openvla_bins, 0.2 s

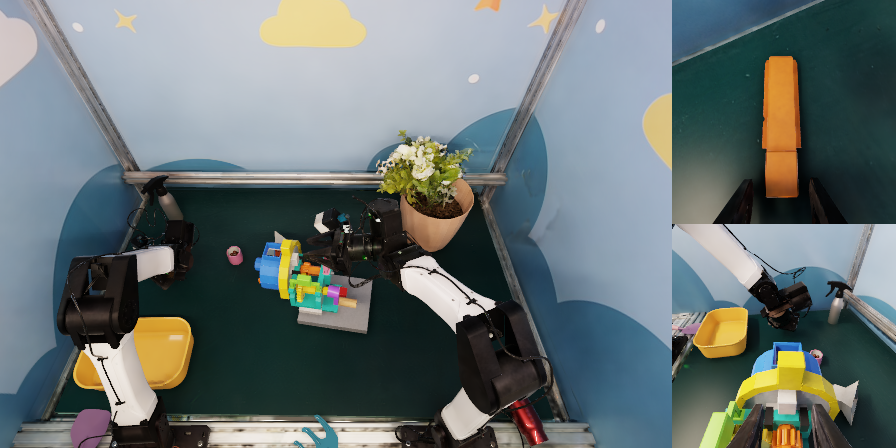R -54 55 797, -96 4 29, 15 -78 61, 37. L -492 136 1018, -60 24 77, 47 -67 57, 41. Camera 898, 0 -63 -77

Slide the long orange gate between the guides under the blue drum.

128 128 128 128 128 128 96 127 129 130 128 128 128 109
